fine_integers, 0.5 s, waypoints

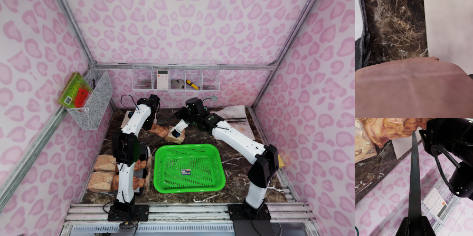R 416 52 281, 64 56 -53, 6 64 76, 15. L 457 250 142, 21 30 -93, 97 -16 17, 53. Camera -119 52 889, 65 0 -76, -1 -100 -1
41588,5175,28114,4535,22822,10275,1481,45687,25015,14188,-22617,-19758,-5479,5327

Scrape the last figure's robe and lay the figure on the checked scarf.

42968,7558,26039,4421,22982,10210,0,45690,24796,14343,-22633,-19826,-5557,1344
